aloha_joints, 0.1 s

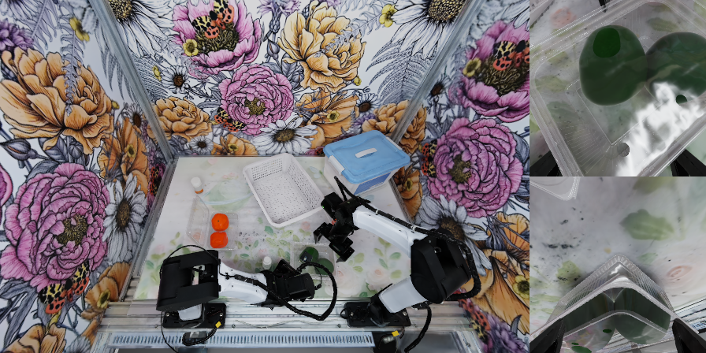R joints 27 90 58 -63 -14 74, 197 -162 77, -17 17 -97, -74 -67 1, 92. L joints -82 96 41 1 -27 -32, 125 -49 41, 53 -45 -72, -66 -75 -2, 88. Camera -120 74 891, 64 0 -77, 0 -100 0
[-1.430, 1.678, 0.713, 0.011, -0.477, -0.562, 0.94, 0.470, 1.570, 1.011, -1.091, -0.242, 1.288, 0.98]

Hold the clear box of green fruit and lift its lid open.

[-1.418, 1.683, 0.732, 0.060, -0.453, -0.541, 0.75, 0.477, 1.587, 1.013, -1.053, -0.282, 1.304, 0.92]
